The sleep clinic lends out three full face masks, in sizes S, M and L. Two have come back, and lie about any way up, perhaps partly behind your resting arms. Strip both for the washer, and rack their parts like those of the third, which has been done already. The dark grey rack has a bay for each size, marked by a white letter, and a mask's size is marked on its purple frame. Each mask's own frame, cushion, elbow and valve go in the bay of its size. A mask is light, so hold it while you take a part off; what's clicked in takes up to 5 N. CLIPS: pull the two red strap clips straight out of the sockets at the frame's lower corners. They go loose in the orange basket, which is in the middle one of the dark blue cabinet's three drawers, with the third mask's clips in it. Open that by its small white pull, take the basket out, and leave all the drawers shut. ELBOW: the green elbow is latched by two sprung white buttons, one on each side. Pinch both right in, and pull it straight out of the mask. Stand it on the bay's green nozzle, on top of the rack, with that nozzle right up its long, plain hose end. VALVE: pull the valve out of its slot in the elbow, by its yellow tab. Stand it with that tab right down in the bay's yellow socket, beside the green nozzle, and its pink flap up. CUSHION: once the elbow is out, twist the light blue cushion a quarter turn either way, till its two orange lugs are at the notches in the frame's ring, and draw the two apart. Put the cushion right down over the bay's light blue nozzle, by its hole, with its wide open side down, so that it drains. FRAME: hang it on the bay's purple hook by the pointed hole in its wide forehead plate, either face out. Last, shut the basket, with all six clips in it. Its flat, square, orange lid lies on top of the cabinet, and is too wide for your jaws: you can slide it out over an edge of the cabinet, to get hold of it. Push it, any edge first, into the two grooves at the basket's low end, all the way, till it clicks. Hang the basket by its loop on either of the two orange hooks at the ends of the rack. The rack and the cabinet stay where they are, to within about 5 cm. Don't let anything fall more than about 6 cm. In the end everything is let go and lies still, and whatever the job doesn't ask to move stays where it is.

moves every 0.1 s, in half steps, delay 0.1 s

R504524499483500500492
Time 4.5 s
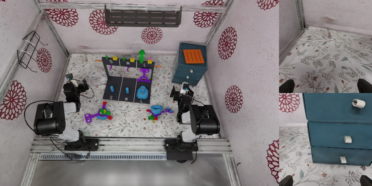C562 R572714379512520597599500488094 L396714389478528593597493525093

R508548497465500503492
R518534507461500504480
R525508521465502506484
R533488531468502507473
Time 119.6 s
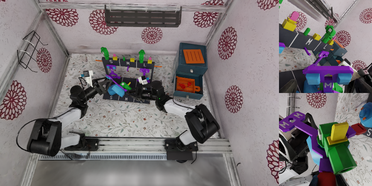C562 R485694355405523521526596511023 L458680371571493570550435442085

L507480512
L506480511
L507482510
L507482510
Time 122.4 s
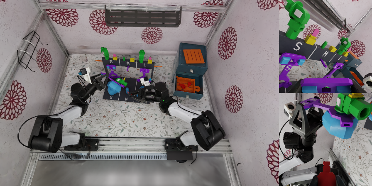C562 R488690350403520516522596514023 L452680380557492582562439451063

R501510492 L505492496
R501502494 L505496496
L503498498
hold
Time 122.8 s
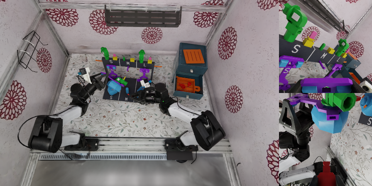C562 R489693348404523515525596510023 L452678379557490582562439450063

hold
hold
hold
hold
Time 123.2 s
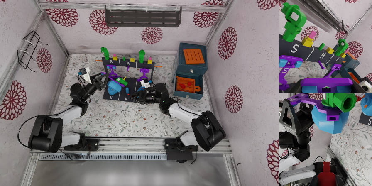C562 R489693348404523515525596511023 L452678379558490581561439449064

R520522500486506485490
R540544497471512471490
R565540504464522462490
R582528519465530459490
R595512534467538455490
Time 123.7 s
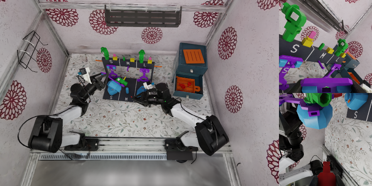C562 R495697347408535516536593498023 L452678379558490581561439449064

R606506539466542451490
R622508544464550445490
R636512546461554441490
R651512550461560437490
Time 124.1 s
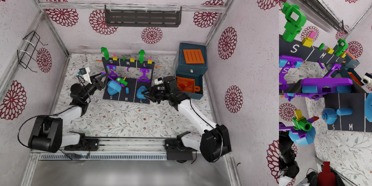C562 R511694355422555530551583477023 L452678379558490581561439449064

R661512552460562435490
R667522550458562434490
R673532546456562433490
R676536536456562433490
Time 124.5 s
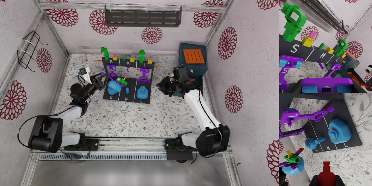C562 R533690366452577541559563450023 L452678379558490581561439449064

R678530535458560434490
R679528529460560433490
R682526527463560433490
R674526530467558439490
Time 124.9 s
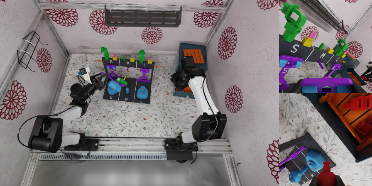C562 R558693375488593536555536425023 L452678379558490581561439449064

R666526536473554443490
R635538534481544454490
R607550530485534464490
R572570514489524476490
